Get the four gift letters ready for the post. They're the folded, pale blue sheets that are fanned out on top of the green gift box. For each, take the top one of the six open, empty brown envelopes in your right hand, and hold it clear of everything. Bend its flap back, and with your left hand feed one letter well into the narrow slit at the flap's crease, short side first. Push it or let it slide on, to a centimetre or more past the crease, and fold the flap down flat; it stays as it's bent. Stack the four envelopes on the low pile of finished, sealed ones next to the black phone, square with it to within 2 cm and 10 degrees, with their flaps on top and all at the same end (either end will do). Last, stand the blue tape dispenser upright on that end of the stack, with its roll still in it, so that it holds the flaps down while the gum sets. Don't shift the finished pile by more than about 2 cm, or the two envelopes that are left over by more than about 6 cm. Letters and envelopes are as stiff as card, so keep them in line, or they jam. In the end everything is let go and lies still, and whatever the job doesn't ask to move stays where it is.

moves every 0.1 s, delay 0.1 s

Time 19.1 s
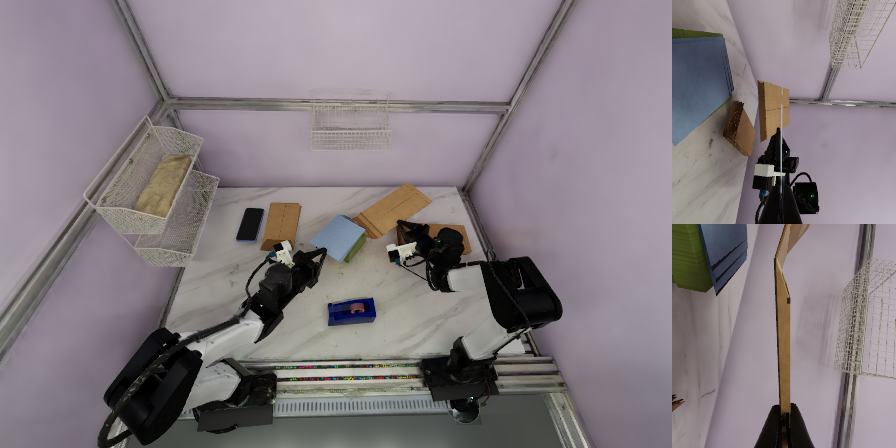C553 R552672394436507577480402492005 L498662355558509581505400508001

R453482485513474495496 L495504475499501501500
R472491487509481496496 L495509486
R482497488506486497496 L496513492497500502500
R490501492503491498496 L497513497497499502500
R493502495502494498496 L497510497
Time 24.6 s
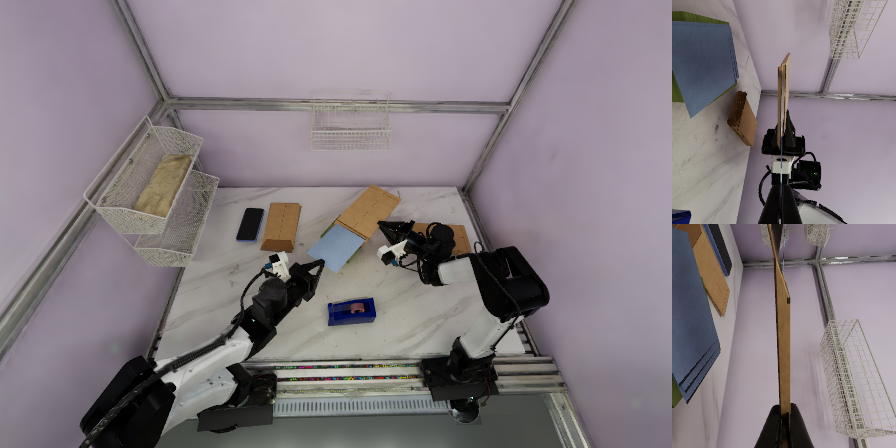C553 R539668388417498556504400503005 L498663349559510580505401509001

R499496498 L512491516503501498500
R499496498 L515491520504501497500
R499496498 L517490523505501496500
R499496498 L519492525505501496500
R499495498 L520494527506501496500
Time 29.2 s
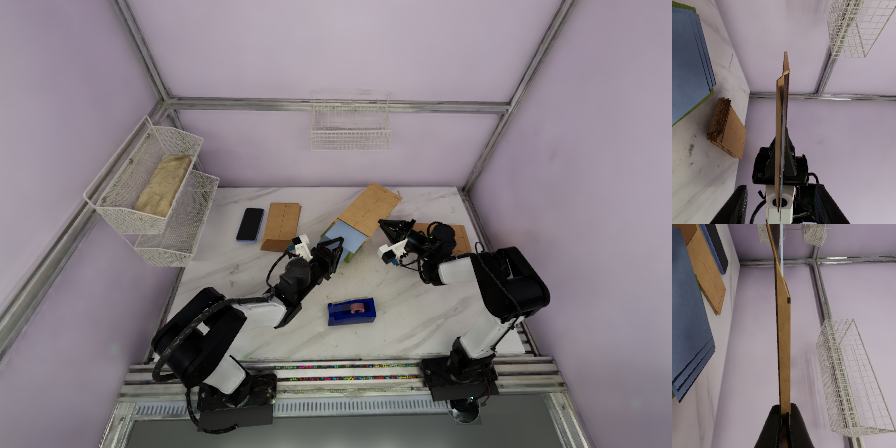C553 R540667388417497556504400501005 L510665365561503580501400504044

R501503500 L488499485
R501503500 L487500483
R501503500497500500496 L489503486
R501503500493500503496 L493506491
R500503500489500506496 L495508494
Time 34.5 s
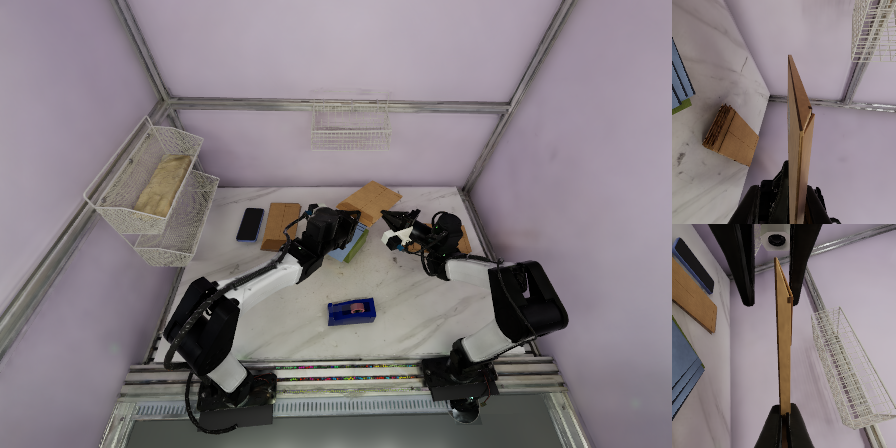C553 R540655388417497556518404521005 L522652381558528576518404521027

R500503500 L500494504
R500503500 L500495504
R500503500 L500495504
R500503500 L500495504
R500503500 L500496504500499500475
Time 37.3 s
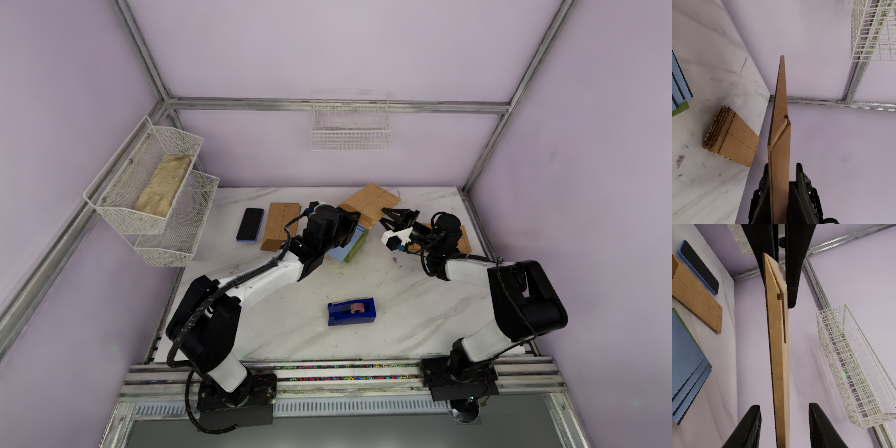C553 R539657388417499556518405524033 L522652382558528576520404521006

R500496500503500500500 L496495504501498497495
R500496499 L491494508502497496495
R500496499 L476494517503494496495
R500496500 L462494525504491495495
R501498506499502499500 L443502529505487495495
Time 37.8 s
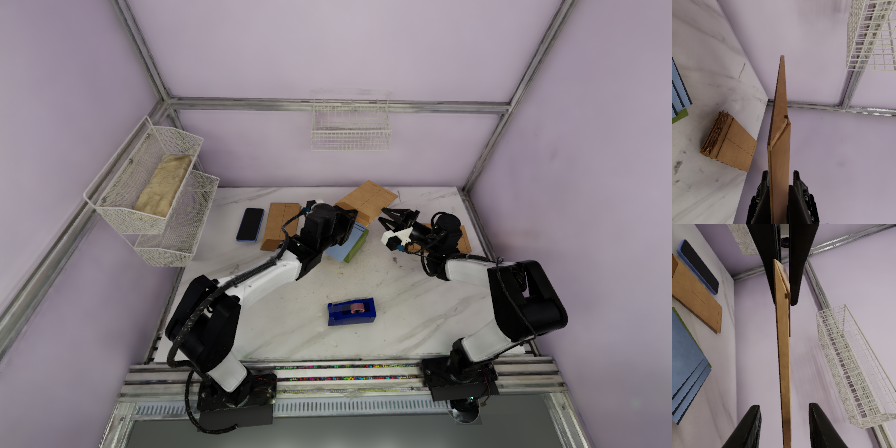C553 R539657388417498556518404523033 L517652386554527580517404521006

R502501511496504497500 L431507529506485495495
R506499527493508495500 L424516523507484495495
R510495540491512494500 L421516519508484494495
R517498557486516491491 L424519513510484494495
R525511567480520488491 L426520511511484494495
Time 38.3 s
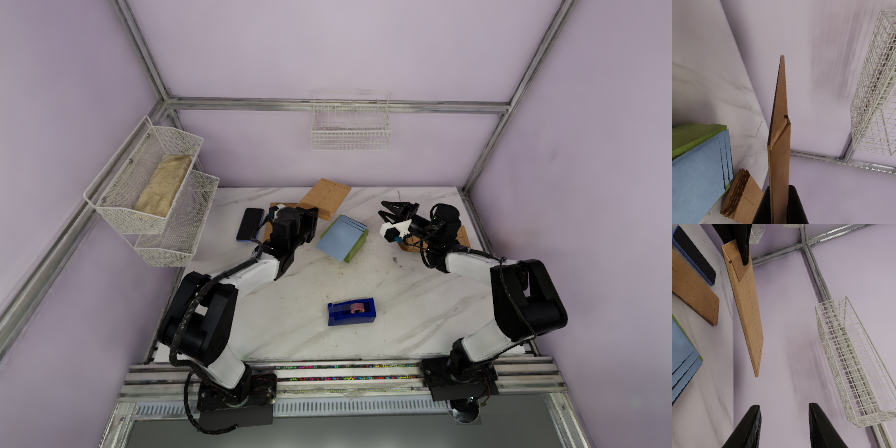C553 R540652397421503561515404525030 L484665396532526591510403524006

R536535572473523485488 L433528508510484495495
R542553569468524483493 L436536507509484496495
R549568558464523481490 L448538506507485496495
R553572548463522480493 L458536506506485497495
R557572534463520479492 L473527506506488497495
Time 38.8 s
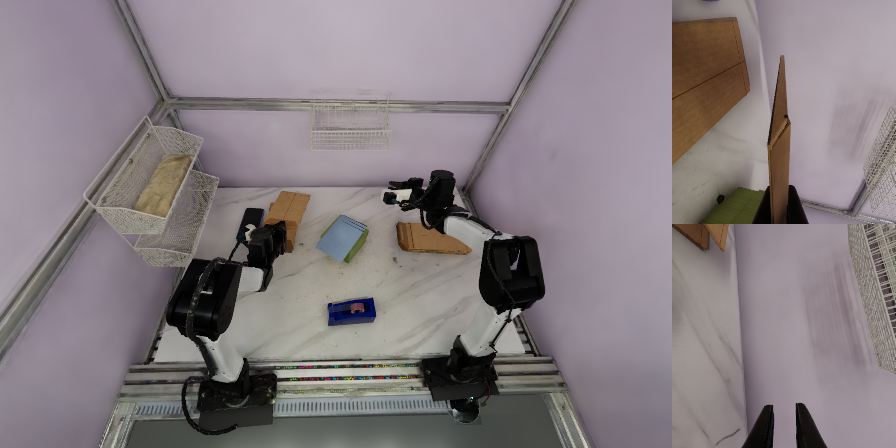C553 R555664426444537574508413549013 L459688398512526596503403526006

R559570524463518479495 L481522506505490498495
R560569509461516479490 L488513504504493498495
R562568498460515479494 L491508503503495499495
R562565484460512479500 L493502502503497499495
R563563474459511479500 L494500502503497499495
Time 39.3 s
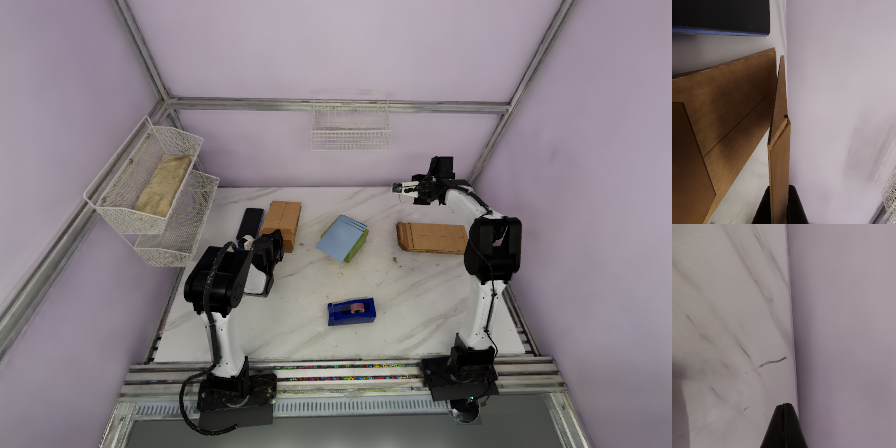C553 R577683437472574561504437578000 L456698399506526596501404526006

R561557465460509481500 L495498501502498499495
R558551460461507482500 L495497501502498499495
R549541459465505485500 L496497501502498499495
R541533461469504488500 L496496501502498499495
R528526465476502492500 L496496501502498499495
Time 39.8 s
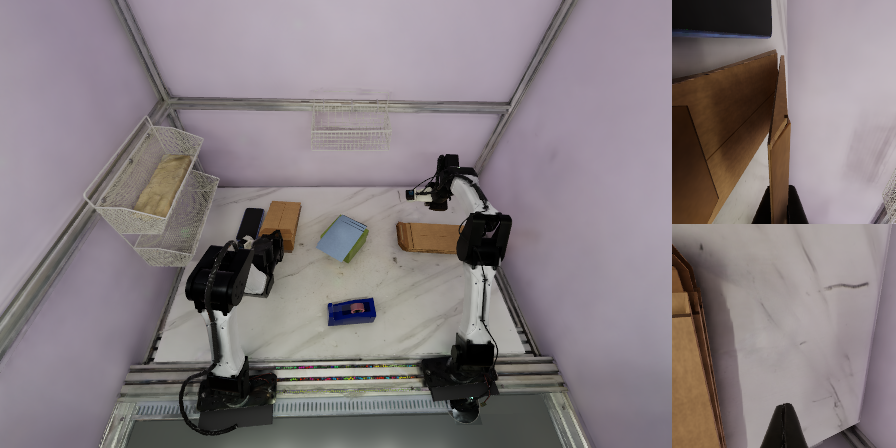C553 R597697432493593535503465594000 L455698399505526596501403526006

R518522469480501494500 L496497501
R510522474484500497500 L497498500
R505522481487500498500
R503523484489500499500
R503522486490500499500
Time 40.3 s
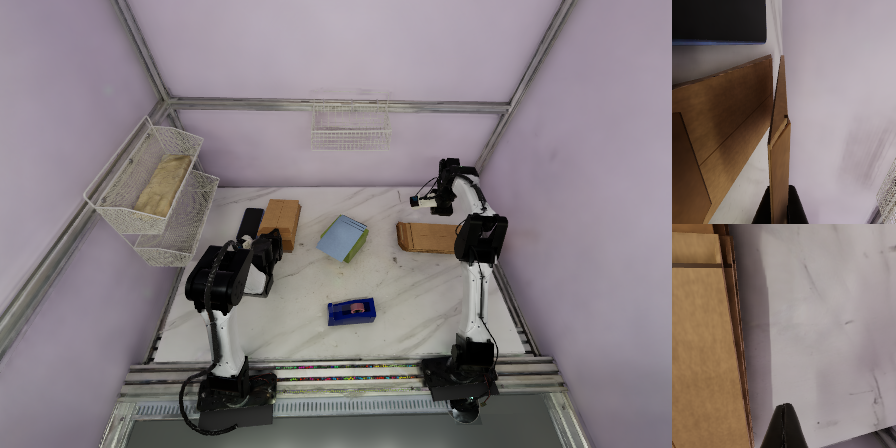C553 R602703426498598520502480598000 L454697399504524597500403524006

R503518487491500499500 L500502499
R502515488492500499500 L500502499
R502512488493500500500
R502509489494500500500
R502509489494500500500
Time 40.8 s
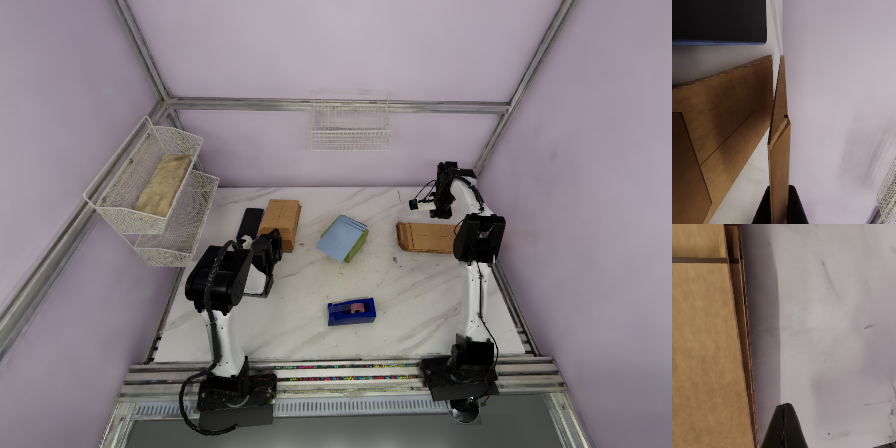C553 R602706425499598518502482598000 L454697399504524597500403524006

R502509489494500500500
R501509490494500500500
R502509490494500500500
R502508492495500500500
R502504495497500500500
hold
R500496501
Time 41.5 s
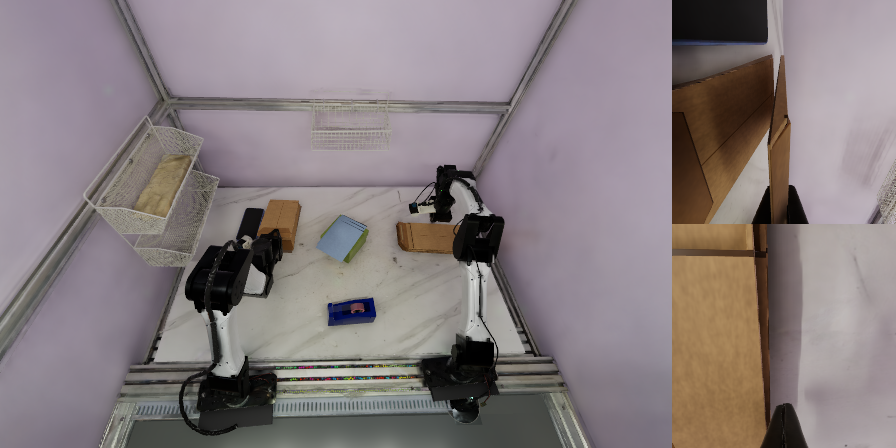C553 R603709422499599512502488599000 L454697399504524597500403524006

R499496502
R499497502
R499497502
R499498501
hold
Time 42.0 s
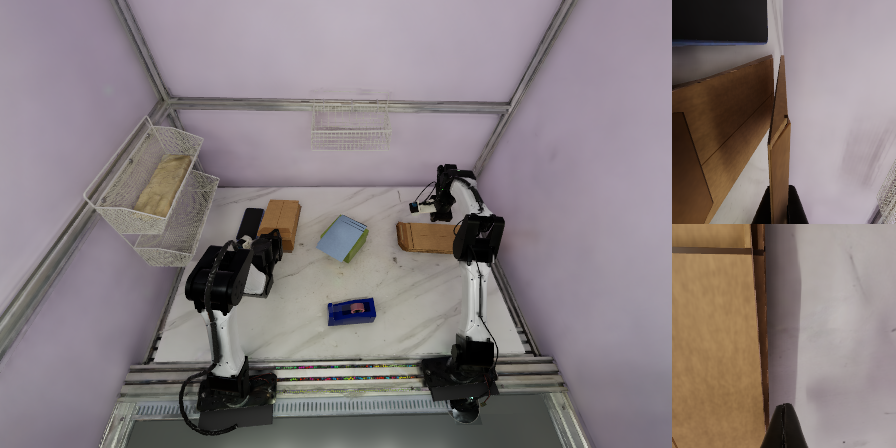C553 R603708422499599513502488599000 L454697399504524597500403524006

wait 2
R499500500500500500540 L501500500
R499500500500500500540 L502500500501501500495
R500500500500500500540 L502503499
R500500500500500500540 L502506498
R500500500500500500533 L502506498500501500495
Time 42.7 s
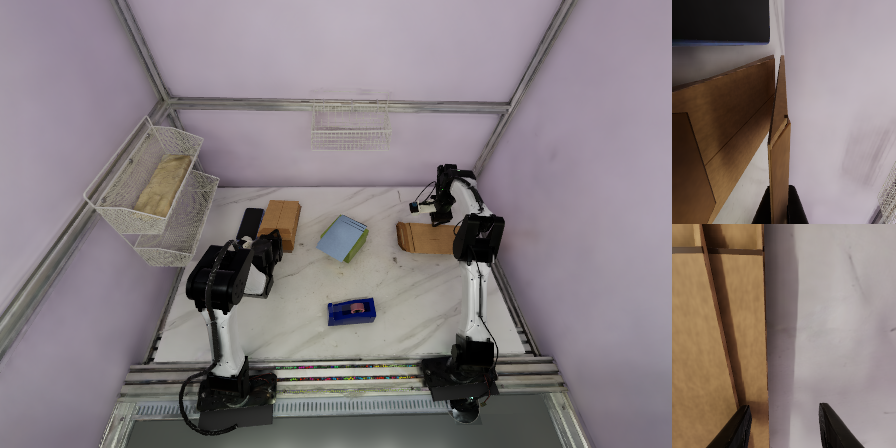C553 R603708422499599513502487599066 L454699398504525597500403525006

R500500500500500500514 L502503499
L502502499500501500506
L502504499498501500500
L502507498495501500514
L502511497492501500508
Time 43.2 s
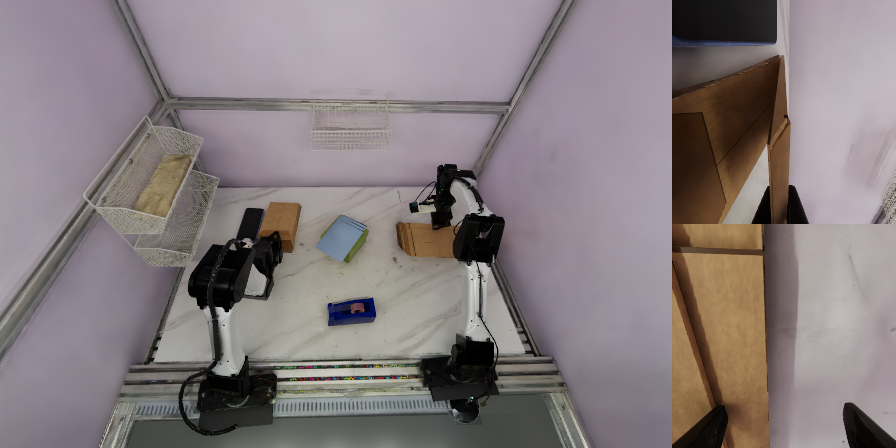C553 R603708422499599513502487599079 L454700398504525597500403525010

L502513496488501500516
L502510497486501500509
L502504498486501500519
L502496501487501500513
L502494502487501500514
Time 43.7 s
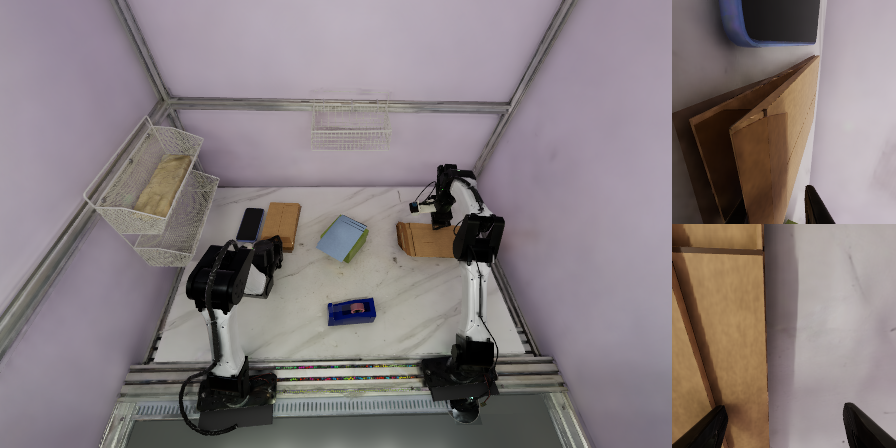C553 R603708422499599513502487599079 L454707396504541591502409541037

L502497501486500500507
L501499499485500500500
L501500498485500500500
L501497497486500500500
L501496495487500500500
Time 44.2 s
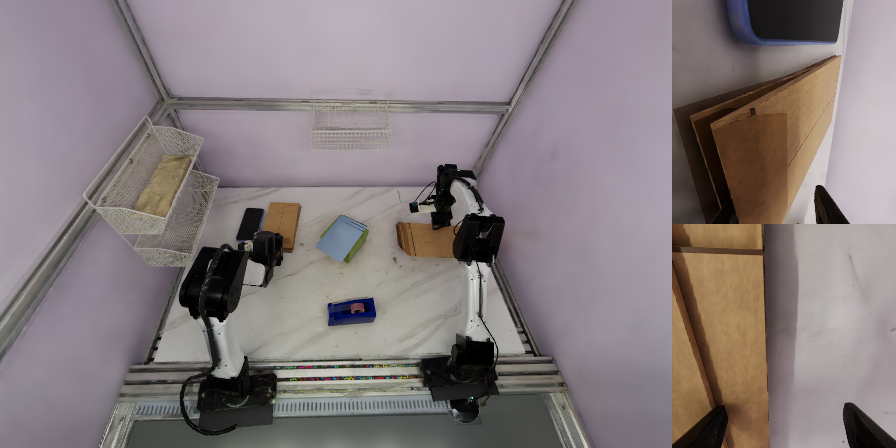C553 R603708422499599513502487599079 L454708396503554584503416554043

L501496491487500499500
L501496489488500499500
L500496488488500499500
L500495488489500500500
L500494489490500500500
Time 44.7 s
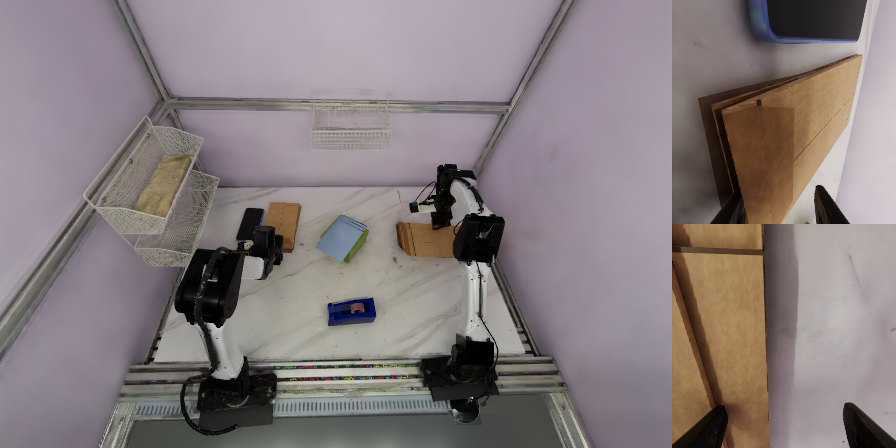C553 R603708422499599513502487599079 L454708394504565576503424565043

L501493490492500500500
L501492493494500499500
L501488497497500499500
L502484501
L501484502
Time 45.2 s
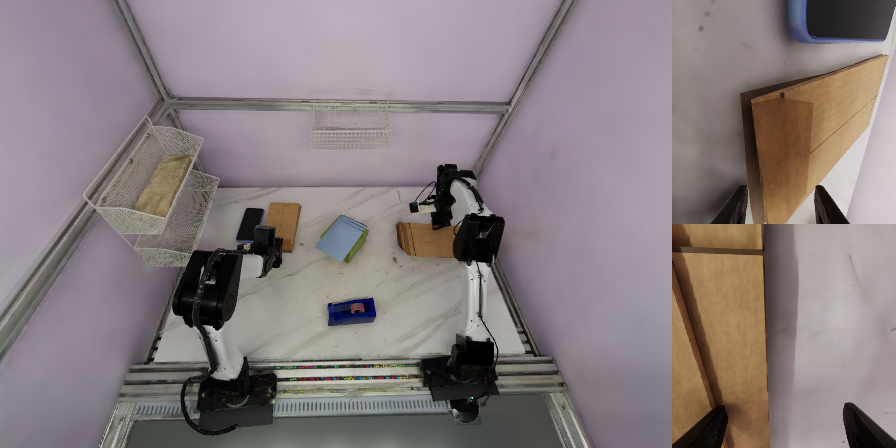C553 R603708422499599513502487599079 L454710391503571570504429571043

L501484502
L501484503
L501485503
L501490503
L501498500
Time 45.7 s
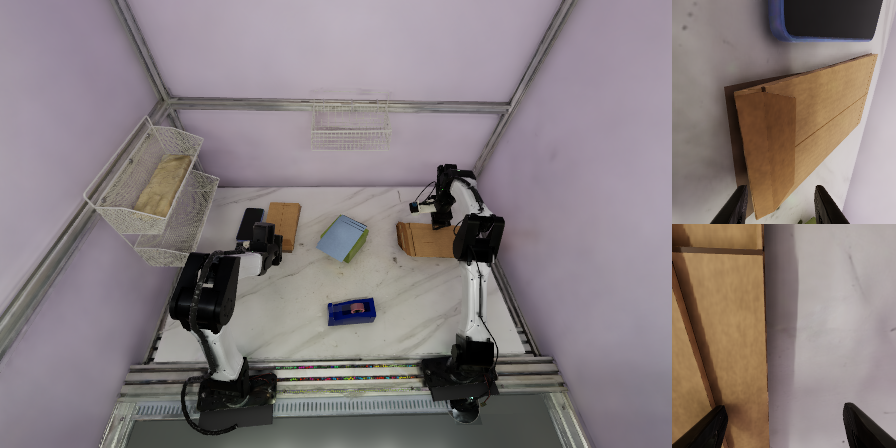C553 R603708422499599513502487599079 L454706392504570571503428570043

L500502498
L500503499
L500502499
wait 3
R500494501501500500500 L500500497499500500500
R500489502502500500500 L500498493498500500500
R500477503505500499500 L502487490500501500500
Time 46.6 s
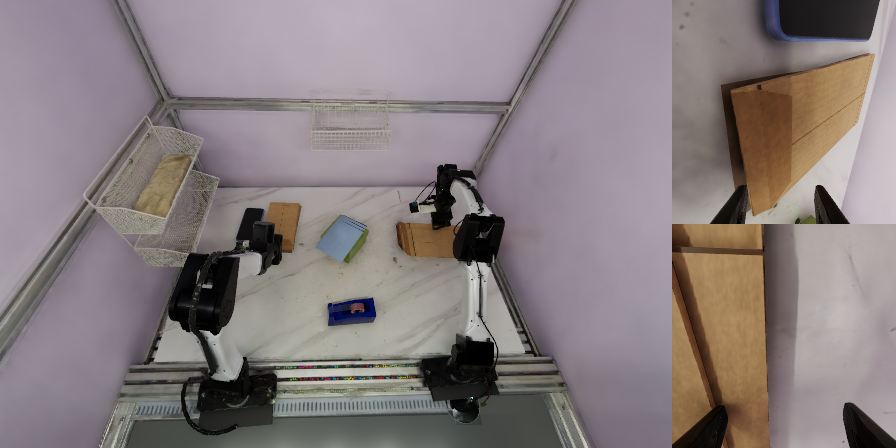C553 R603708422499599513502487599079 L454706391504571570503429571043

R500465505508500499500 L505476487502502499500
R500452507511500499500 L512467485507505498500
R500441510515500499500 L517465482510508497500
R500432514519500499500 L523470480513511496513
R500428518523500499500 L528471481517514496513
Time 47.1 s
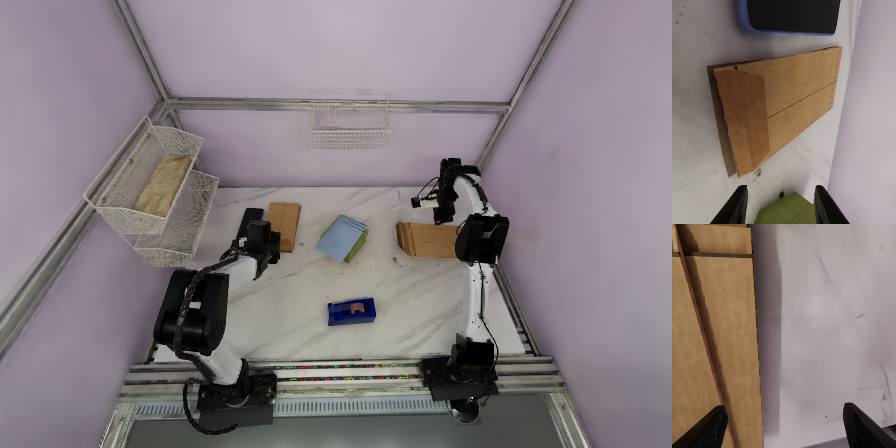C553 R603696425500597522502478597079 L457693386509564577503423564049

R500434521526500499500 L533471483521517495520
R500441523528500499500 L535468486524518495513
R500457523529500500513 L539467488527518494519
R500468525530500500513 L542464490529519494513
R499475521531500500507 L544467489529519494519
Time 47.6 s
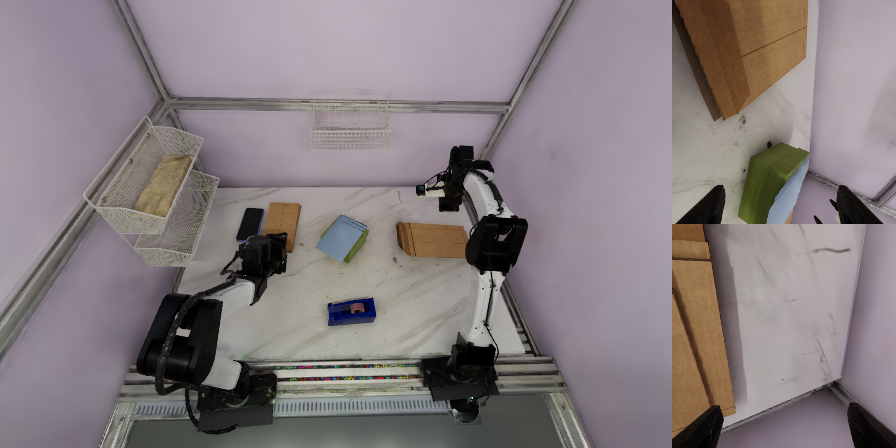C553 R603683427501589545501455589091 L468687378529544585507411544080

R499475520533500500500 L543468489530518494513
R499470515535500501500 L542477489526515494507
R499464513537500501500 L541489489522513495500
R498461506538500501500 L540496489517510496500
R498460500538500501500 L539497489514508497500
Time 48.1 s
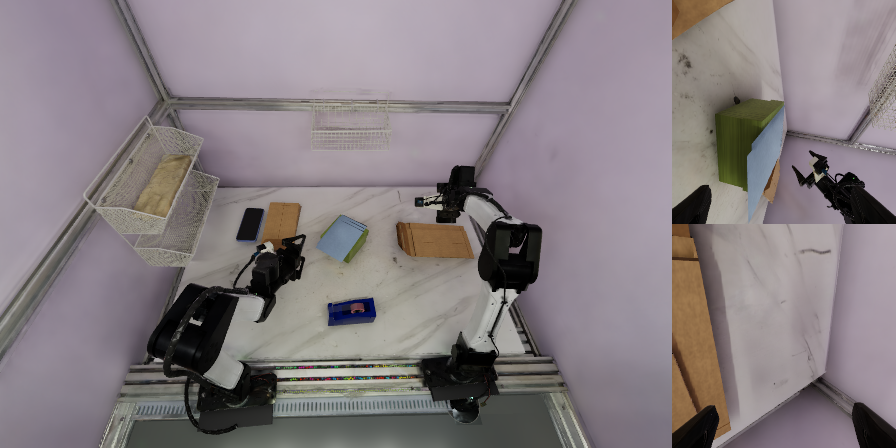C553 R603687424502577563500437577091 L483684373546523586507403523092

R498460492538500502500 L535496490511505498500
R498459487538499502500 L530497492508502498500
R497458479538499502500 L519499495506500499500
R496456474539499501500 L511502498504499499500
R495462466537499501500 L504500501503498499500
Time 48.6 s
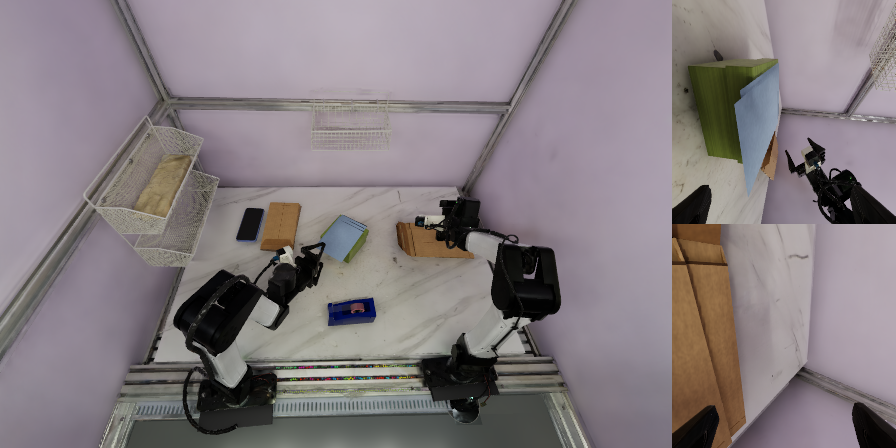C553 R601688409502554584499416554091 L497686368555516582507401515092

R495469461534499501500 L501499501503498499500
R495483456528499502500 L502498501503498499500
R495493453523499502500 L502498501
R495494459519499503500
R496492467517499503500
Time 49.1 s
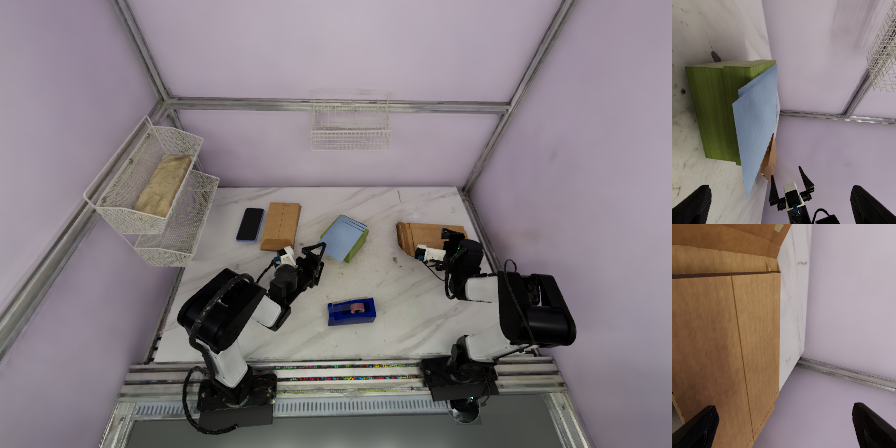C553 R599698385501541591499409541091 L497686369553515583506401513092

R497479485518500502500
R499474497518500502500
R499478505516500502500
R500489506512500502500
R499499504508500502500
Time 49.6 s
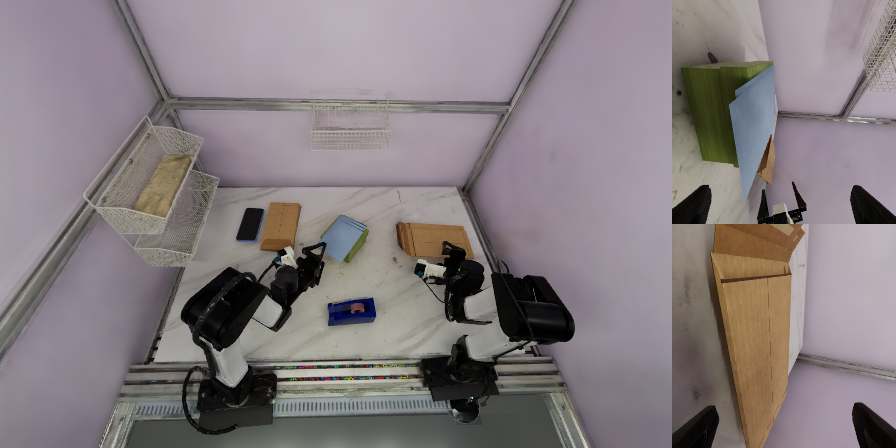C553 R599699379501534594499406534091 L497685369553513584506401512092

R499501504507500502500
R499496504507500502500 L500502499
R500492504508500502500
R500486505509500502500
R499486504508500502500
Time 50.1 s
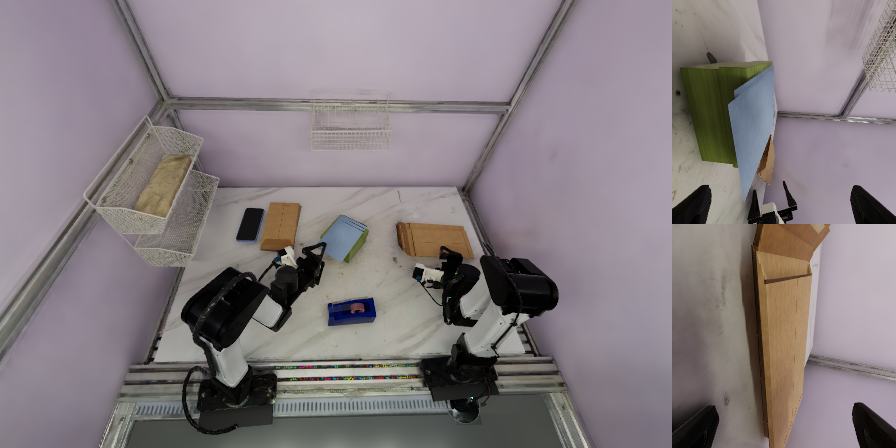C553 R599705379501535594499406535091 L497685369553513584506401512092

R499486504507500502500
R499486504507500502500
R499487503506500502500
R499487503506500502500
R499490503505500502500
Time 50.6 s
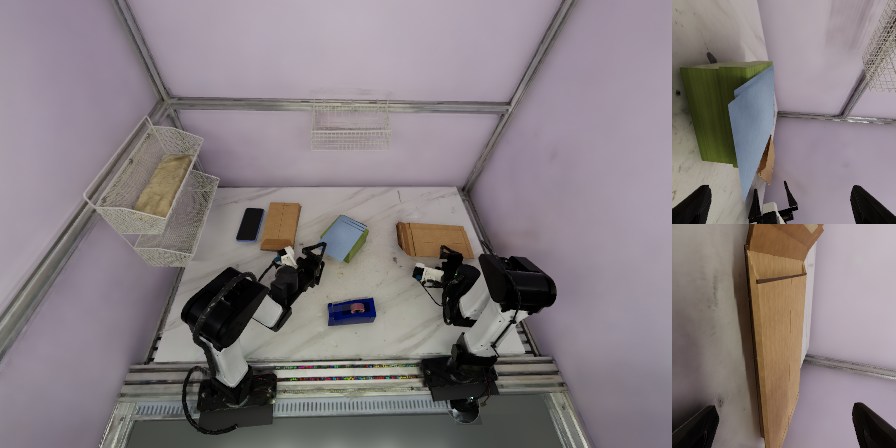C553 R599703379501533595500405533091 L497685369553513584506401512092

R499492502504500501500
R499495502503499501500
R500498500
hold
R500502499
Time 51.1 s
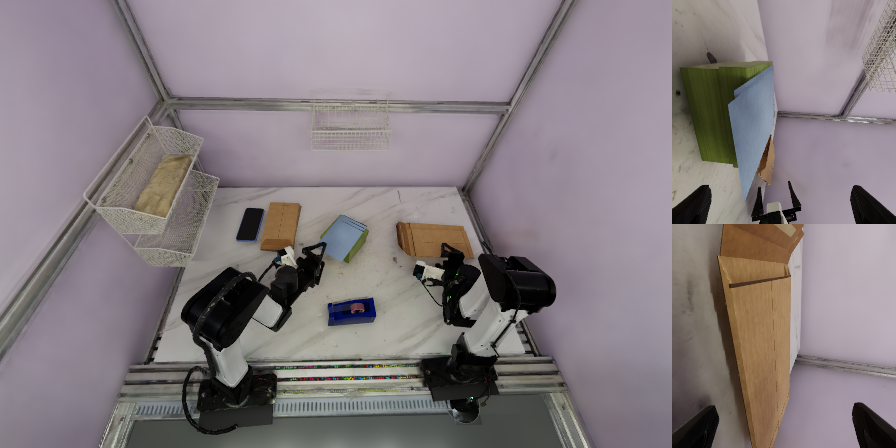C553 R598701380500528596501404528091 L497685369553513584506401512092

R501502500
R501502500
R501502500
hold
hold
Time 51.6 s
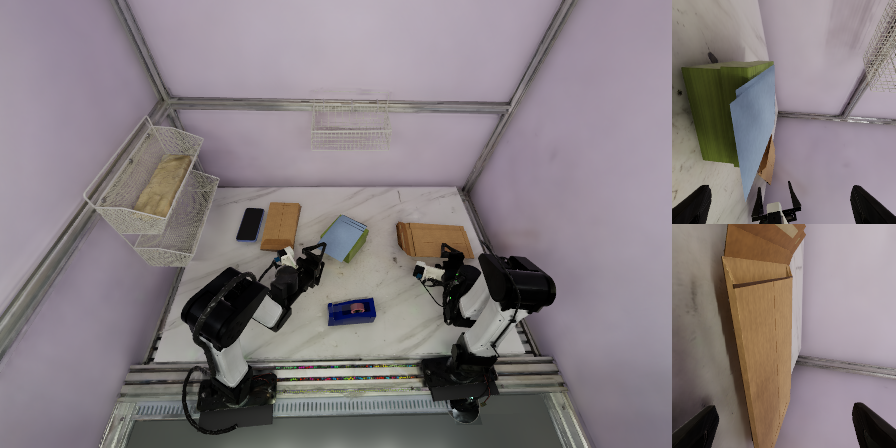C553 R598701380499529596501404529091 L497686369553513584506401512092

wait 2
R500501501 L500500501
R500502502499501500500 L501501502
R499503503 L503503504
R498504505499501500500 L505505507
R499504506 L509504511
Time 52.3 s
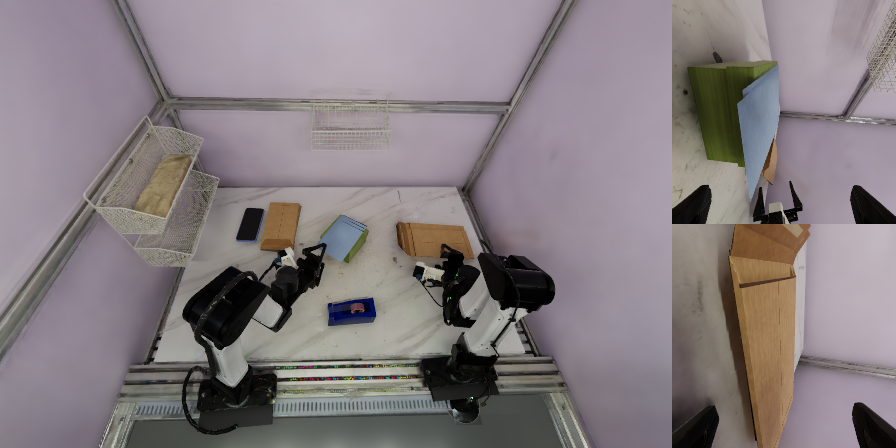C553 R598702380500530595501405530091 L497688369553515584507401514092

R497502507 L511499516502500499500
R498499507500501500500 L512493519503500498500
R499499508 L512491520504500498500
R500499512 L510491517503500498500
R500500514 L508494514
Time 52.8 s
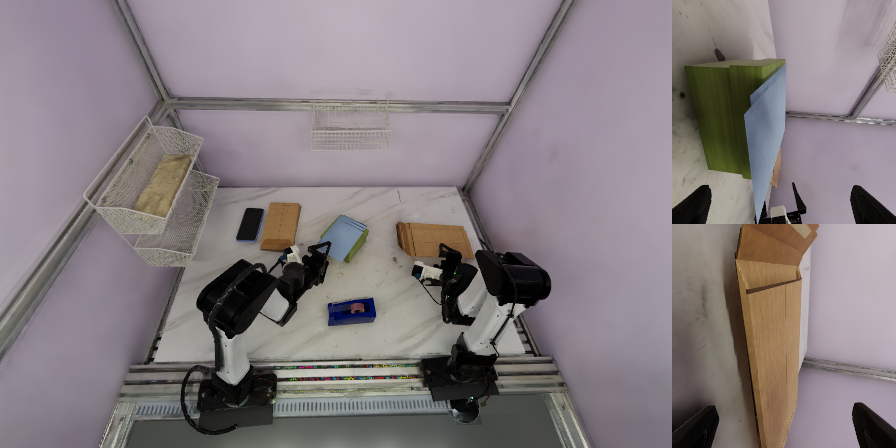C553 R598703382499530595501405530091 L501690374554516583507401514092

R500502517 L505494509
R499503519 L503495507
R499504519 L502497505
R499504517 L502497505
R499504512 L502497505
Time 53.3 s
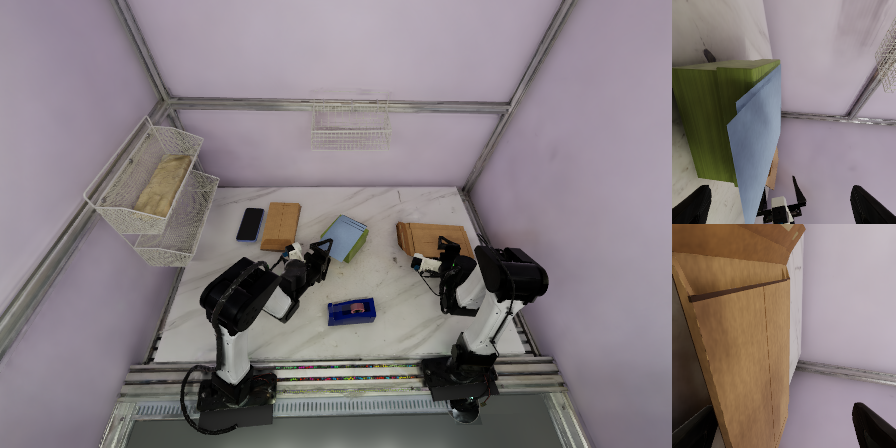C553 R598702390499529596501404529091 L502689375554514583506401513092

R499504508498501500500 L502497505
R498503504 L501498504
R498501502499501500500
R498499501
R499497501501501500500
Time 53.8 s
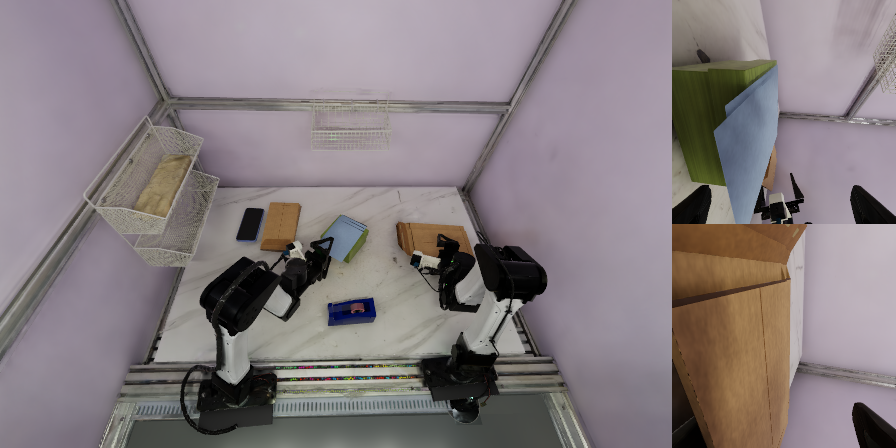C553 R598703391500530595501405530091 L503688376554514583506401512092

R499497501501501500460 L500500501500499500460
R499497501501501500460 L500500500500499500460
R499497501501501500460 L500499500501499500460
R499497501501501500460 L500500500501500500460
R499497501501501500460 L500500500501500500460
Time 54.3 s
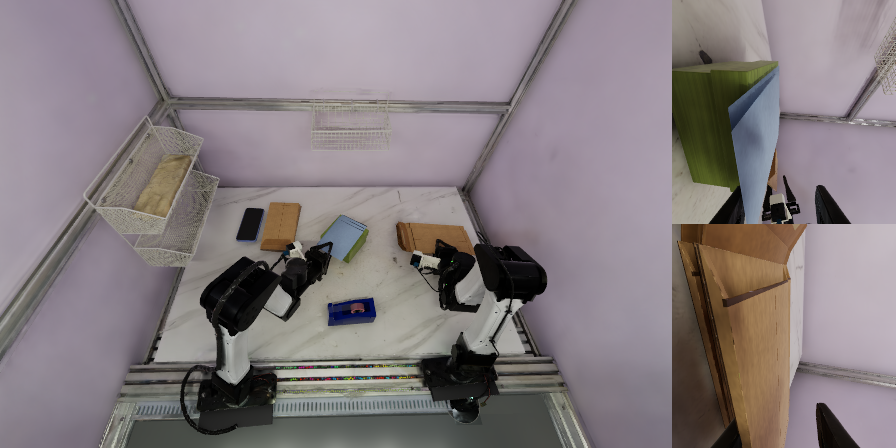C553 R598703391500530595501405530033 L503689376553514583506401513035

R499497501501501500477 L500498500501500500475
R500497501501501500495 L500496500501500500494
R500498501500500500495 L500496500
R500498501500500500495 L500496500
R500498501 L500496500
